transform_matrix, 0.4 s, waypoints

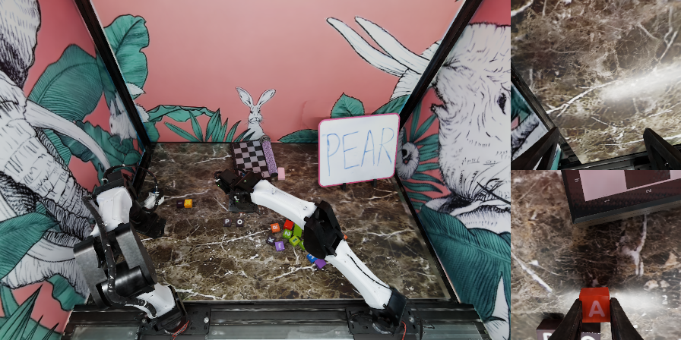R 373 117 32, 32 5 -95, 1 -100 -5, 29. L 248 424 100, 7 -3 -100, -34 -94 0, 92. Camera -123 87 863, 64 -2 -77, -1 -100 2
right matrix: 0.948 0.009 0.318 0.373 -0.008 -0.998 0.054 0.117 0.318 -0.054 -0.947 0.032; gripper: 0.029
left matrix: 0.937 -0.342 0.075 0.248 -0.341 -0.940 -0.029 0.424 0.080 0.002 -0.997 0.100; gripper: 0.092

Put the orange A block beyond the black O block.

right matrix: 0.941 0.001 0.339 0.376 -0.023 -0.998 0.066 0.123 0.338 -0.070 -0.939 0.028; gripper: 0.018
left matrix: 0.936 -0.342 0.080 0.249 -0.340 -0.940 -0.031 0.423 0.086 0.002 -0.996 0.099; gripper: 0.093
